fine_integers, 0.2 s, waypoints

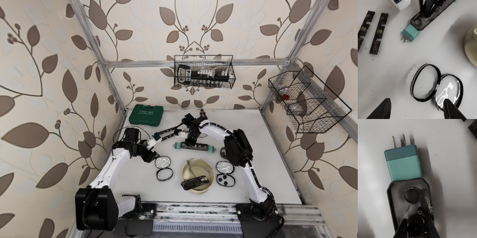R 383 27 45, 7 25 -97, 96 -29 -1, 20. L 267 219 150, 36 -48 -80, -79 -61 1, 62. Camera -145 48 887, 66 4 -75, 1 -100 -4
38346,2675,4455,-23782,-17673,-3101,1993,26700,21946,14966,24507,-12085,8190,6234

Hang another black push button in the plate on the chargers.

38429,2727,4643,-23776,-17663,-3100,1644,26700,21939,14963,24486,-12090,8206,6314
